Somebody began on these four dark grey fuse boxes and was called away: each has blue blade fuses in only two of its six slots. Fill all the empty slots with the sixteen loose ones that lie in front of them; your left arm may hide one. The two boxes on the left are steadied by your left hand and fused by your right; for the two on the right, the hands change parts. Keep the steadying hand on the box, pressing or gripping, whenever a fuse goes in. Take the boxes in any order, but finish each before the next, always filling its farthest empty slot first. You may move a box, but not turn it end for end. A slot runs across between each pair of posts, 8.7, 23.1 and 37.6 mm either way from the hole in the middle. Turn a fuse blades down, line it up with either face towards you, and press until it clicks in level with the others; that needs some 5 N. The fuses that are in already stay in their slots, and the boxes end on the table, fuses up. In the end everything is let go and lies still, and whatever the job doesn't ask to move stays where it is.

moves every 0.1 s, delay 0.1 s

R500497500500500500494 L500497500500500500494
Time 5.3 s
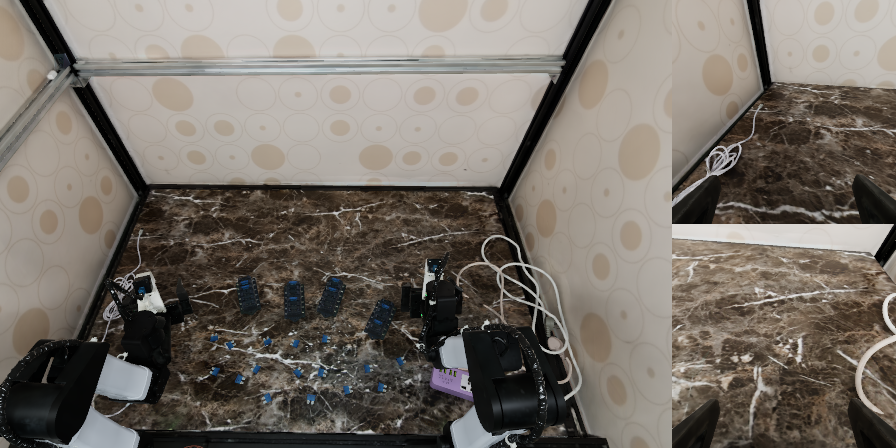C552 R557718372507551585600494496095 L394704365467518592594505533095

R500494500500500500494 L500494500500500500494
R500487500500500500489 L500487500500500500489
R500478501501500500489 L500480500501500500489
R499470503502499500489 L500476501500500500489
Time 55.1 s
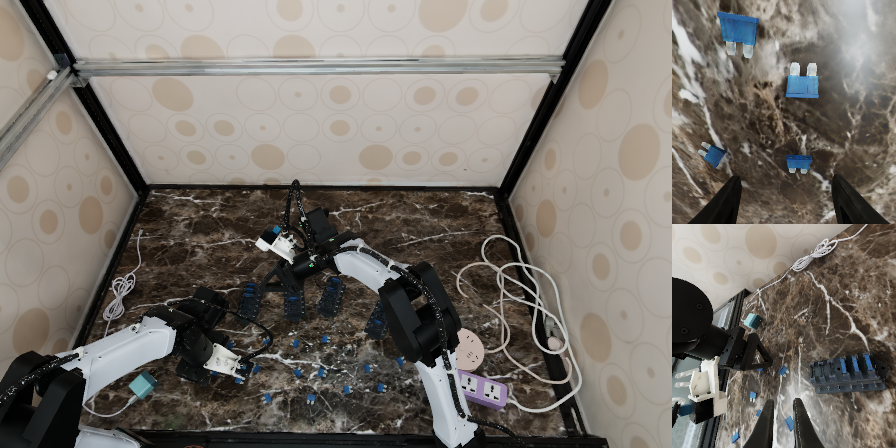C552 R458699363413542474504558581015 L427728328502600508474508404064

R500504501
R500504501
R500504501
R500504501
R500504500 L499500501499499500494
R500503500 L497501500499499501494
R500503500 L497502501499499501489
R500503500 L497503501499499501489
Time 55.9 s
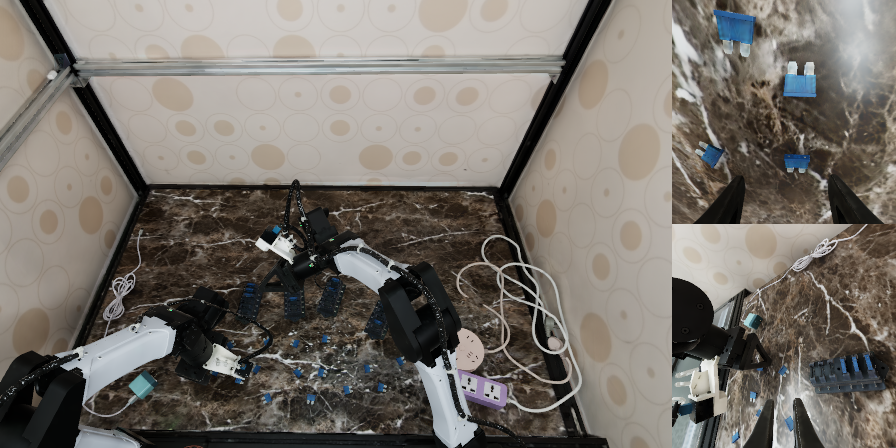C552 R458699363413542474504558581015 L427728327502600507474507404058

R500503500 L498503501499499501489
R500503501 L498503501499499501489
R500503501 L498503501499499501489
R500503500 L498503501499499501491
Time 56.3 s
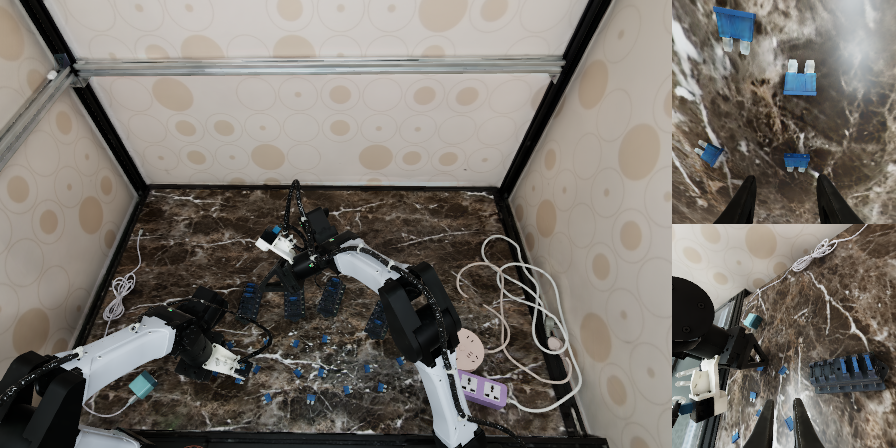C552 R458699363413542474504558581015 L427728327502600507474507404041

R500503500 L498502501499499501495
R500503500 L499502501
R501504500
R501504500 L500499502
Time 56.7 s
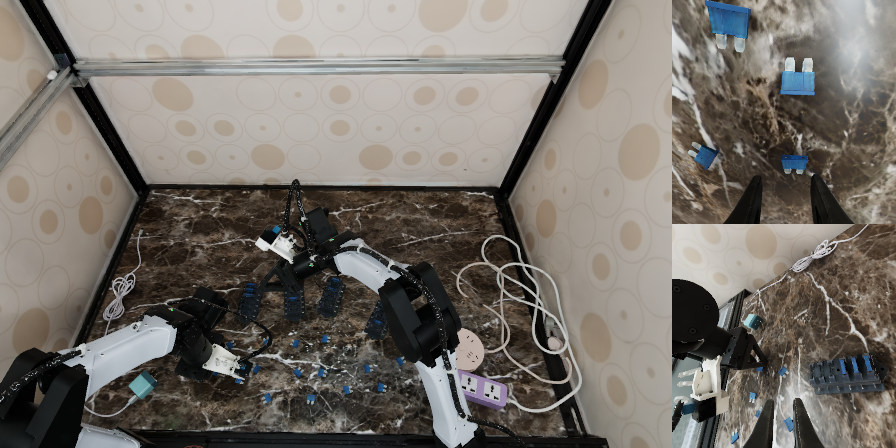C552 R458699363413542474504558582015 L427729327501600506475506403034

R501503500 L500499502
R500502500 L500499502
R500502500 L500499502
R500502500 L500499502
R500502500 L500499502
R500502500 L501499502
L501499502
R500502500
R500502501
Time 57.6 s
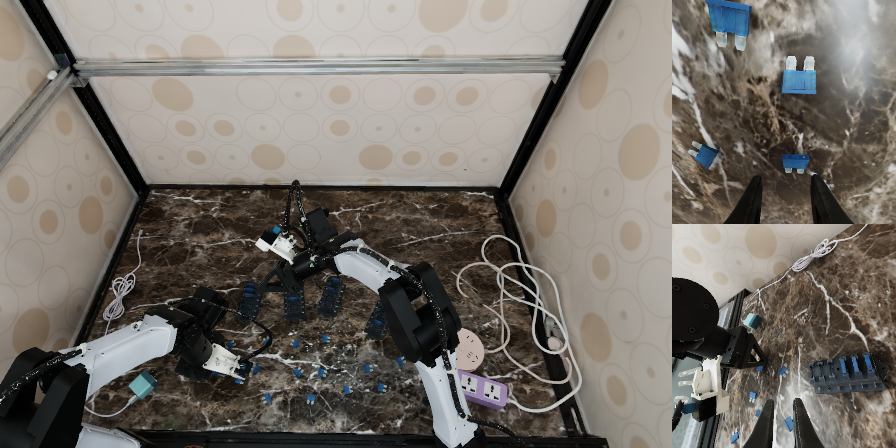C552 R458699363413542474504558582015 L426729327501600506475506403034

R500502500
hold
hold
hold
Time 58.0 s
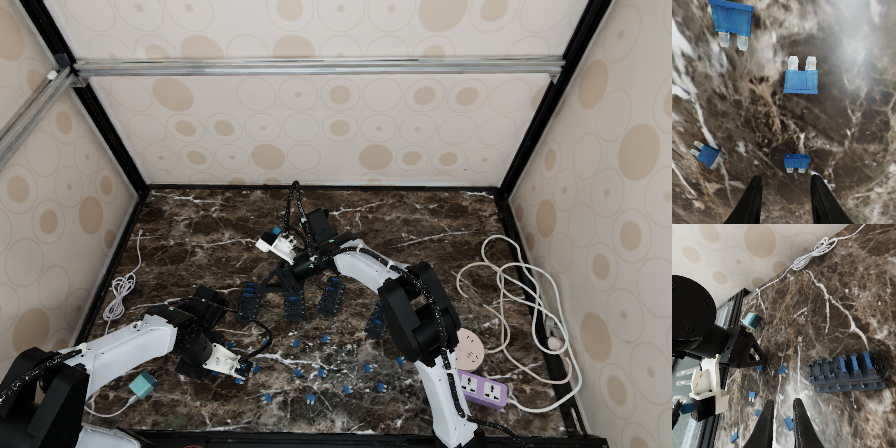C552 R458700363413542474504558581015 L427729328501600506475506403034

hold
L500502499499500500500
L499504497498499500500
L498507495496499501500
L497509493495499501500
L497510493495499501500
L497508493496499501500
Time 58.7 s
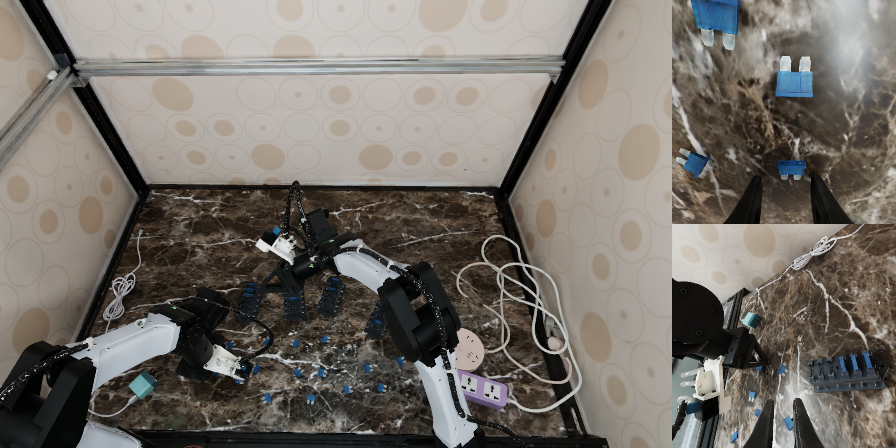C552 R458700363413542474504558581015 L426731327499600502475502403034

L498505494
L499503496
L499503496
L499503495
L499503496
L499503496
L499503496
L499503496
L499503496
L499503496
L499503496
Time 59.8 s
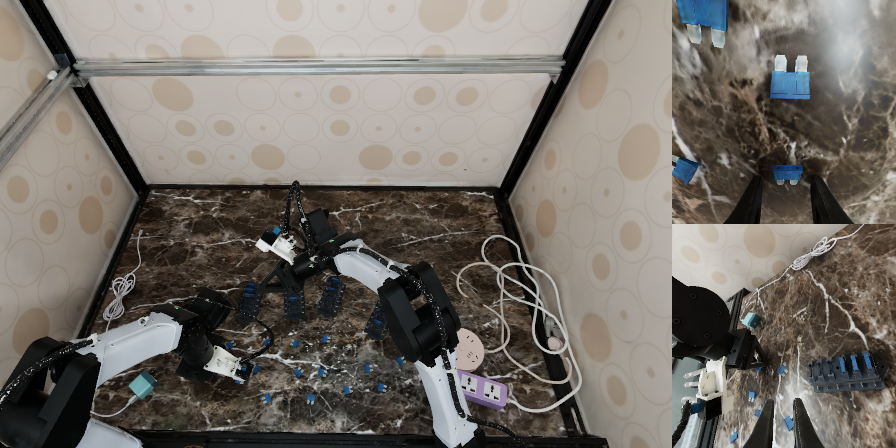C552 R458700363413542474504558581015 L426732326499600501476501403034

L499503496
L499503496
L499503496498500500494
L499503496498500500494
L499503495498500500489
L498503493497501501489
L498503494497501501489
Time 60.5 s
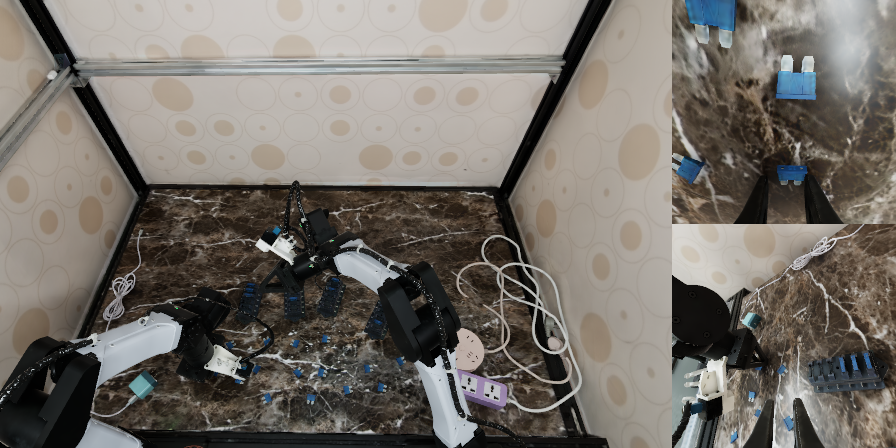C552 R458700363413542474504558581015 L426732327499600502476502403023

L498503494497501501489
L498502493497501501491
L498502493497501501493
L498502493497501501495
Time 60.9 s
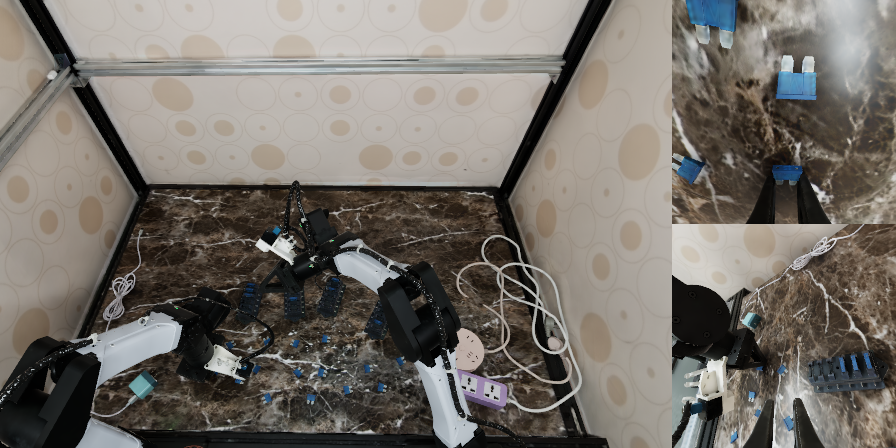C552 R458700363413542474504558581015 L426732327499600502476502403015

L498502493497501501495
L498500493497501501504
L498498493
L498494494
L498489493
L498484493498500501500
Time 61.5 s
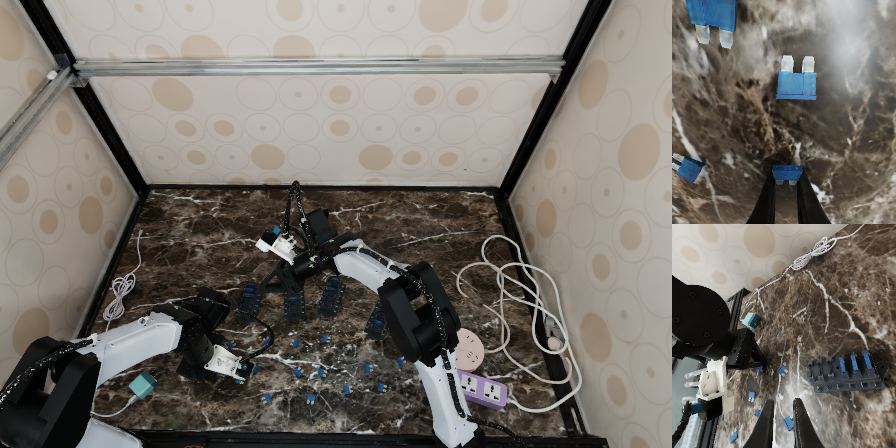C552 R458700363413542474504558581015 L426732326499600501476501403015

L498479496500499501500
L499466500507491500500
L499455505514483500500
L500443511524469499500
